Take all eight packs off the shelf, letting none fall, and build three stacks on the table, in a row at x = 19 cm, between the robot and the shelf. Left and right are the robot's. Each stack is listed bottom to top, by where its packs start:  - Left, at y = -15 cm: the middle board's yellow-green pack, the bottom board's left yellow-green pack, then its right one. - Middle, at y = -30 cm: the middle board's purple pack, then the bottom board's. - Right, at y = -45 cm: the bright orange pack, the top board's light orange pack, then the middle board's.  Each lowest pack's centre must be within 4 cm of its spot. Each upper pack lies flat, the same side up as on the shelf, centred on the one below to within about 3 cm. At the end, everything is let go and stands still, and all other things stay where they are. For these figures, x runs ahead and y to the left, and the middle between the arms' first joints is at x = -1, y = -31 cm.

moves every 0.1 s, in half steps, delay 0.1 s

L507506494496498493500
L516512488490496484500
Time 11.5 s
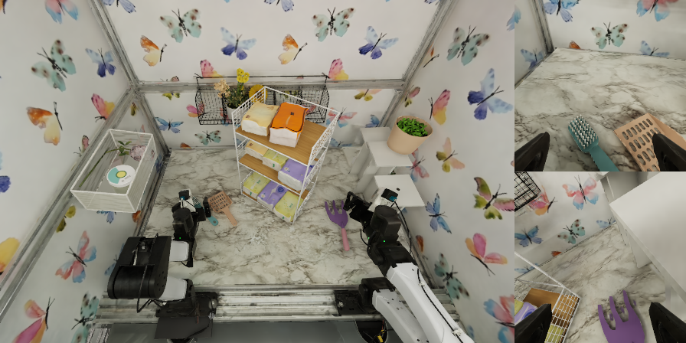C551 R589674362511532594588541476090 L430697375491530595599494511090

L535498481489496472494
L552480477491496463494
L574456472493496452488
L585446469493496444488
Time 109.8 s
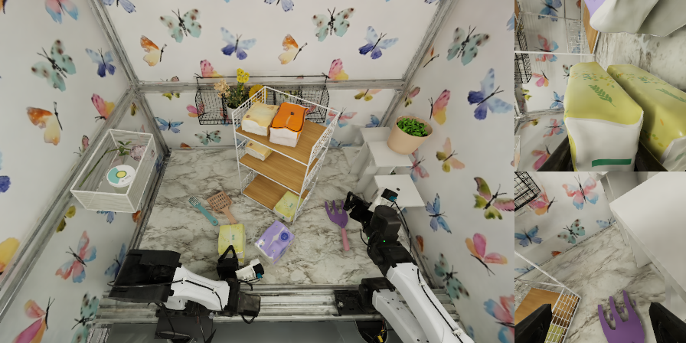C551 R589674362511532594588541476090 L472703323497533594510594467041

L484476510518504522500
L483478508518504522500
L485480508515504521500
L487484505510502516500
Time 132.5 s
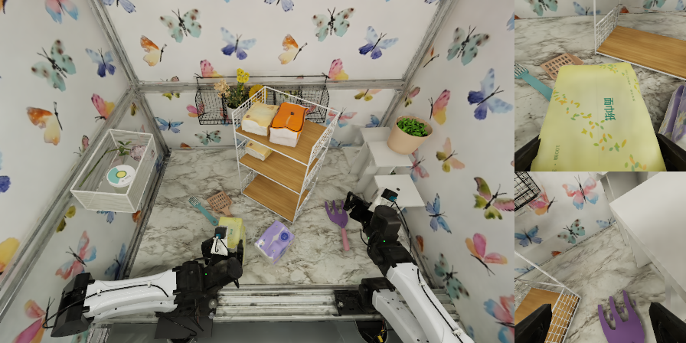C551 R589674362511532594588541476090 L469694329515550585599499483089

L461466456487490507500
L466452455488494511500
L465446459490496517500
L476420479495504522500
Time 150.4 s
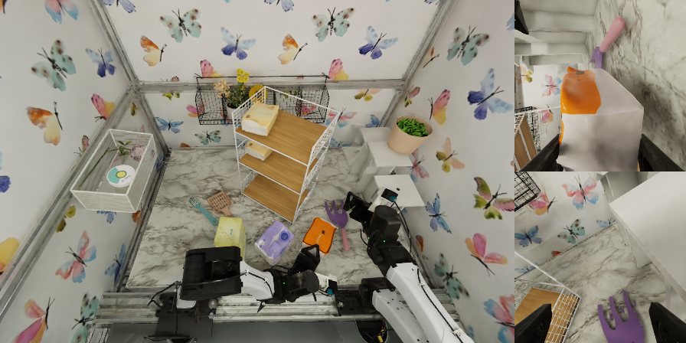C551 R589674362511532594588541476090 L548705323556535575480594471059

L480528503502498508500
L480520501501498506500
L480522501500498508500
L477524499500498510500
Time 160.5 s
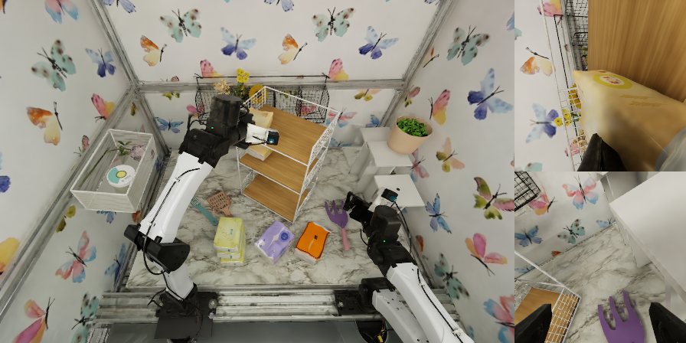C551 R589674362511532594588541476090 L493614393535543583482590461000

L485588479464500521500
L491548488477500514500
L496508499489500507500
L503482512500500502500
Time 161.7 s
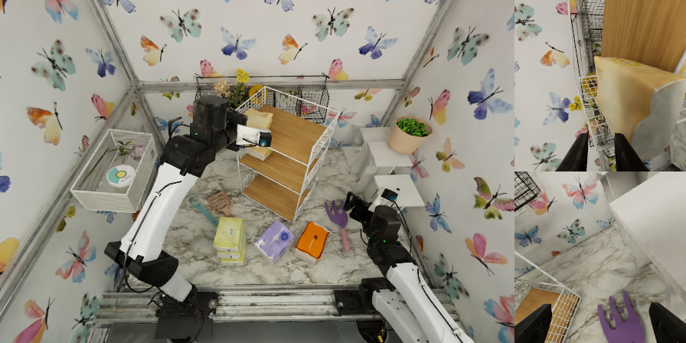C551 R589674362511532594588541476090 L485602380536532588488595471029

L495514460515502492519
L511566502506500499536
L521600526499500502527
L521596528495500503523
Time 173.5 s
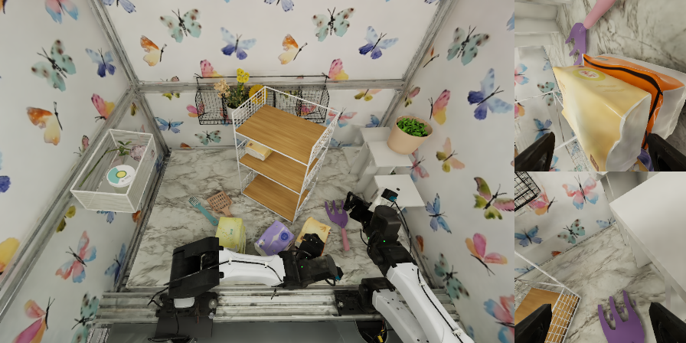C551 R589674362511532594588541476090 L541696325534563570467577446081

L480422449503506497500
L491388469511506493490
L494362483515506492492
L485364508518506488488
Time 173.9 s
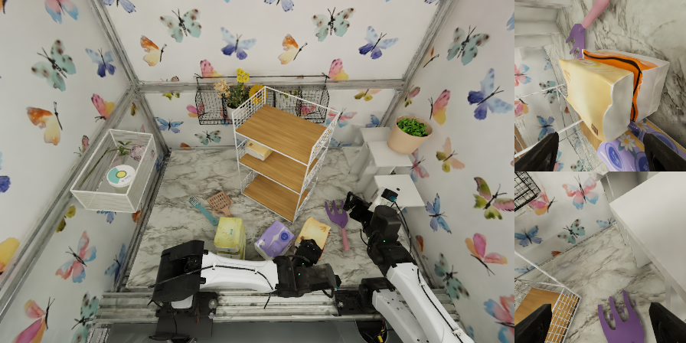C551 R589674362511532594588541476090 L539686319536561570466579448070

L472380527517506486492
L443404555518510490488
L425422573517512492490
L410426587517512492488
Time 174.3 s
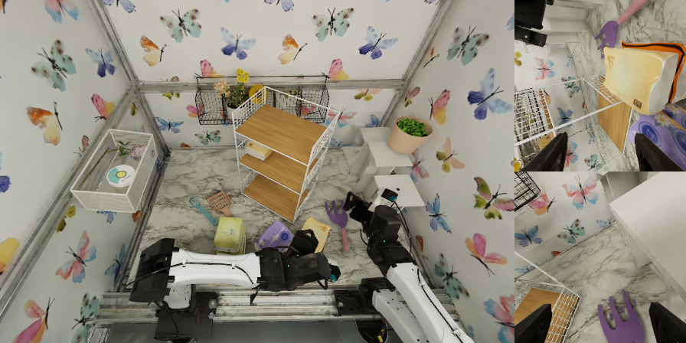C551 R589674362511532594588541476090 L531672327540553575471585455054

L412418587518516488489
L417412584519520485488
L419414581521522485488
L423414580523524484488
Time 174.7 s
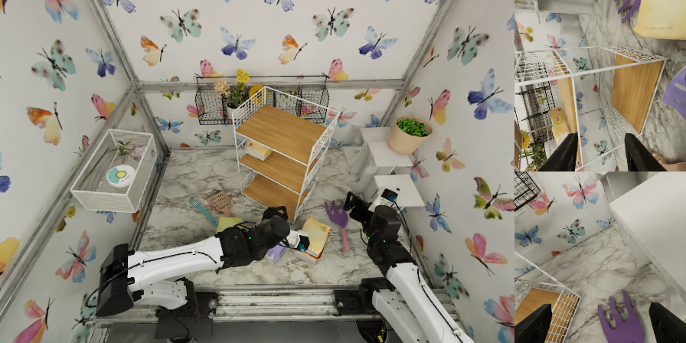C551 R589674362511532594588541476090 L511661345541546579477589461036

L426416577523524484488
L426404579527524483488
L428392579531524482488
L435402579531522484488
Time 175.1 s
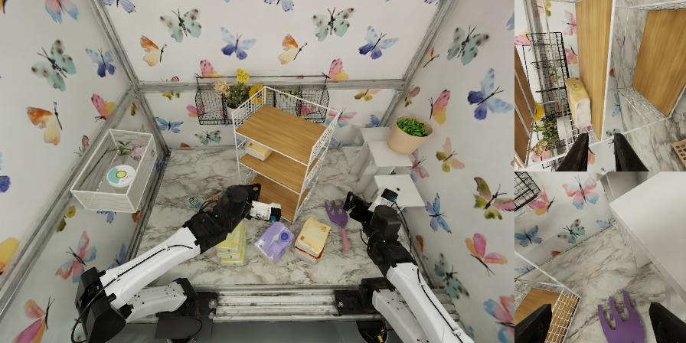C551 R589674362511532594588541476090 L492652363541536584484593468017

L441408580532520486490
L477414577532518486493
L505424581534516486495
L530444559526516490500
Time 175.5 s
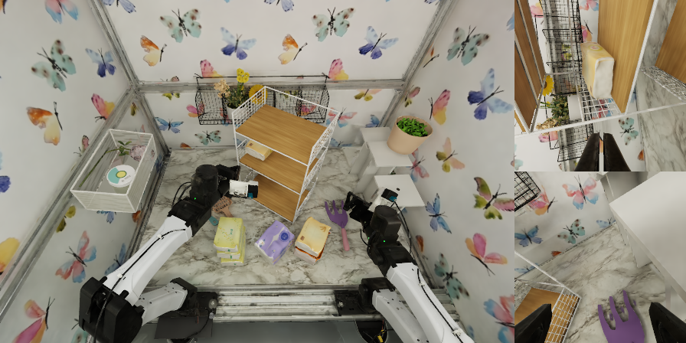C551 R589674362511532594588541476090 L480647377540529587489596474002

L536456539521514493500
L527448516519512493500
L520442506519510493500
L516442498517510494500
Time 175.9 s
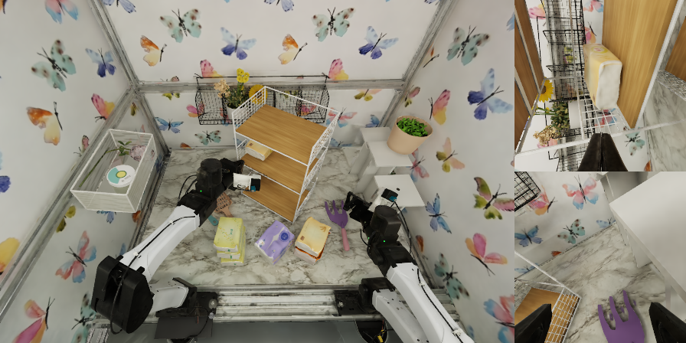C551 R589674362511532594588541476090 L483648384543525587490597477000

L514446499515510494500
L514450497516510496500
L514452497516508496500
L512458497512508497500
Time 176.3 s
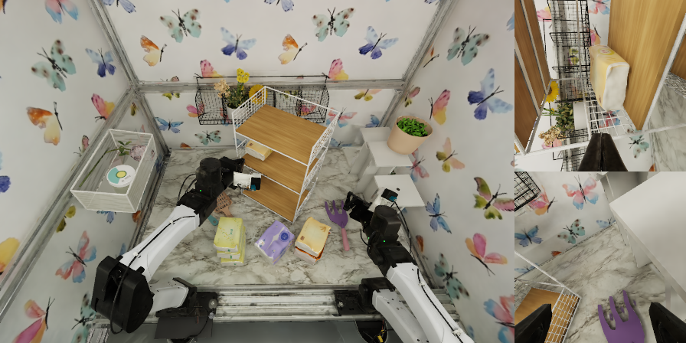C551 R589674362511532594588541476090 L484645384544522587491598480000

L507472496508506498500
L505484497
L501498498
hold
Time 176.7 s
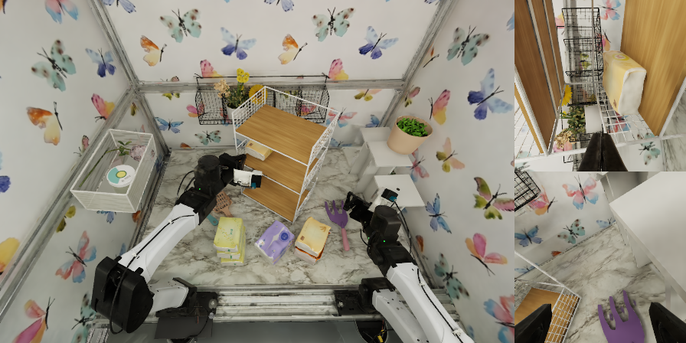C551 R589674362511532594588541476090 L485641384547518586491598484000

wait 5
L504498507502500500500
L508494517505502497500
L524498541507502496500
L540504564507504496500
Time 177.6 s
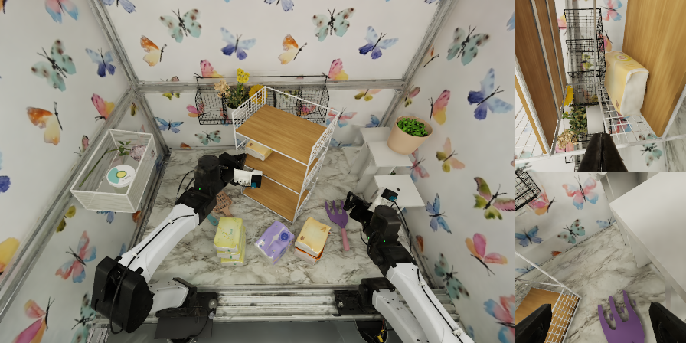C551 R589674362511532594588541476090 L485641385548517586492599486000

L551512584503502497500
L558512587503500495500
L558508587503498495500
L558508587505498495500
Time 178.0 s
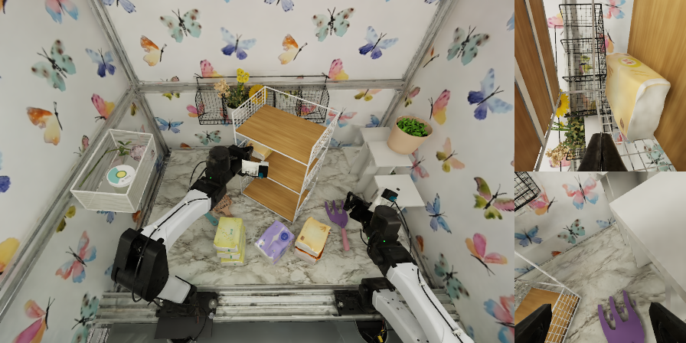C551 R589674362511532594588541476090 L493644400548515586492599487000

L556516577501498496500
L551524568497500497500
L534550537484500504500
L520574514474500510500
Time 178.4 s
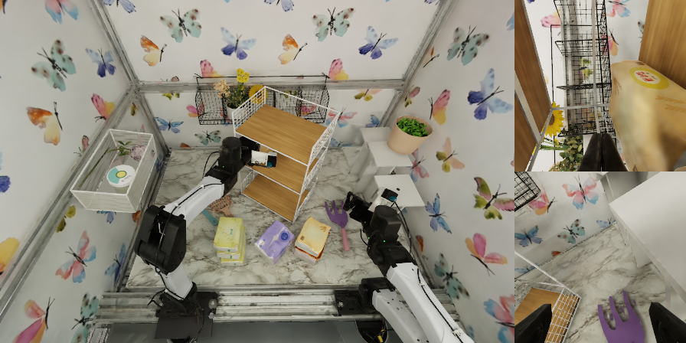C551 R589674362511532594588541476090 L499646411548515586492599488000

L508606490459500518500
L503630479450502524500
L499646471443502528500
L496664466438502531500
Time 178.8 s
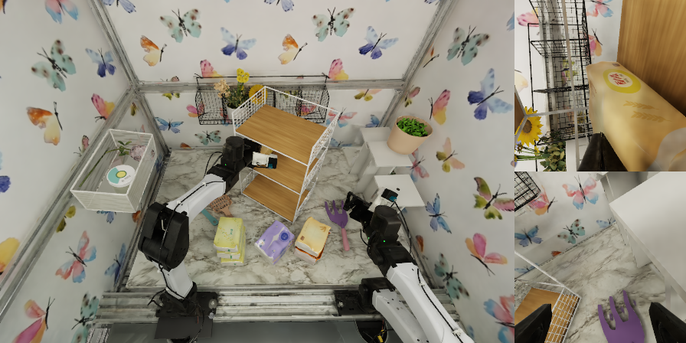C551 R589674362511532594588541476090 L499652410547527584487596477000

L490692459429500538500
L487718454421498541500
L486734452418498542500
L484750448416498543500
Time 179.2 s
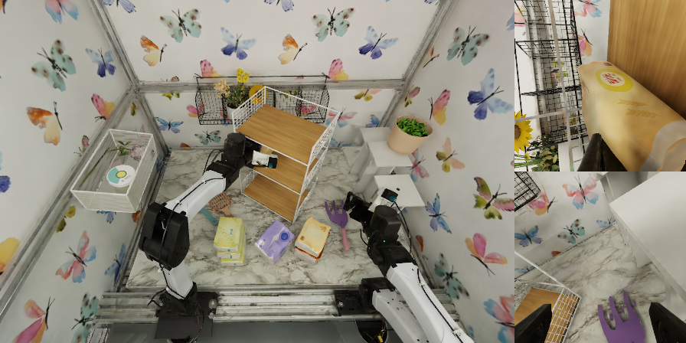C551 R589674362511532594588541476090 L499653410546535582483594470000

L483752446418498542500
L483756446420498542500
L475762430418500542500
L467768413414500543500
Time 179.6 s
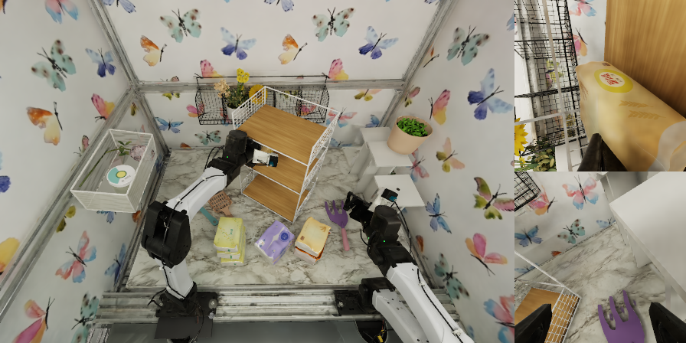C551 R589674362511532594588541476090 L499653410545537581482593468000

L458768395412500544500
L448764377408500545500
L438756361406500545500
L432754354404500546500
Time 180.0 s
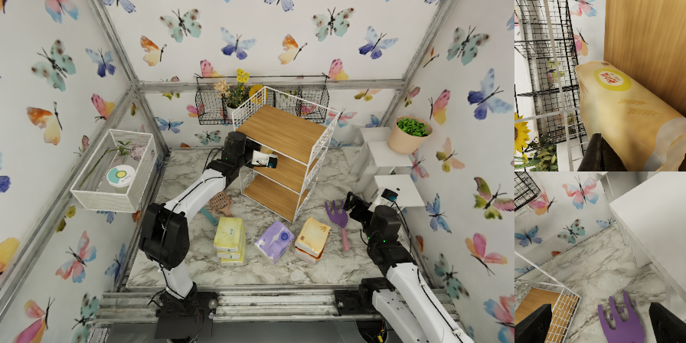C551 R589674362511532594588541476090 L498653408545536582482593469000

L429754350404500544500
L429754348404500544500
L430750346405500543500
L431746348405500541500
